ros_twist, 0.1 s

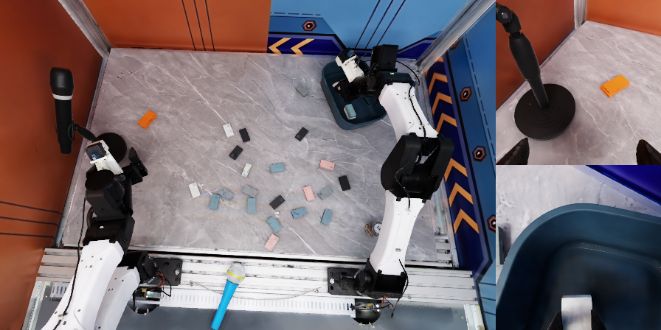R 605 -262 50, 50 32 -80, 55 -83 2, 22. L 294 389 132, 84 38 -39, 41 -91 0, 85. Camera 67 18 818, 31 2 -95, 5 -100 0

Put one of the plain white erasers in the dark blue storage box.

right_twist: {linear: {x: 0.002, y: 0.006, z: -0.010}, angular: {x: 0.00, y: 0.00, z: 0.00}}
right_gripper: {position: 0.015}
left_twist: {linear: {x: 0.000, y: 0.000, z: 0.000}, angular: {x: 0.00, y: 0.00, z: 0.00}}
left_gripper: {position: 0.085}
